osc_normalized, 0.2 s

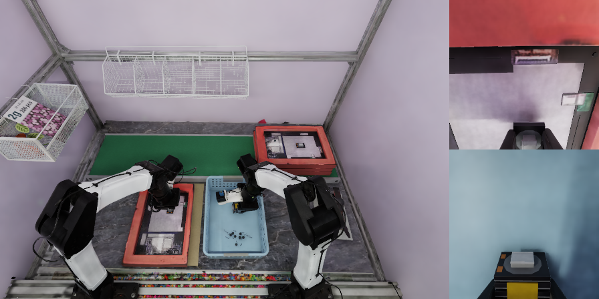R 296 -126 23, -4 27 -96, 99 13 0, 36. L 283 140 43, 4 -5 -100, 0 -100 5, 24. Camera -108 -61 873, 63 0 -78, 0 -100 1

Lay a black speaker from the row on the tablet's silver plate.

[0.000, 0.000, 0.000, 0.000, -0.002, -0.006, 0.46, 0.001, -0.001, 0.005, 0.002, -0.009, 0.008, 0.72]
